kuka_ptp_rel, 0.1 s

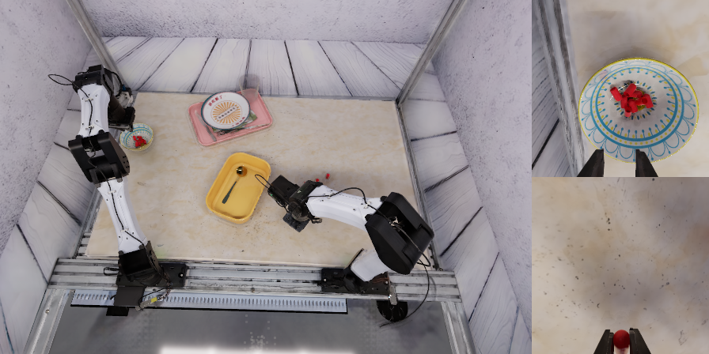R joints 49 87 46 -45 16 -5, 196 -147 46, 24 -11 -96, 76 -59 26, 10. L joints 18 143 142 -81 0 21, 481 468 110, 13 5 -99, -3 -100 -5, 21. Camera -165 -37 951, 48 1 -87, 3 -100 1

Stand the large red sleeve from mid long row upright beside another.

R: PTP_REL {A1 -0.29, A2 -1.92, A3 -4.00, A4 8.10, A5 1.61, A6 1.29}
R: GRIP(5.2)
L: GRIP(21.8)
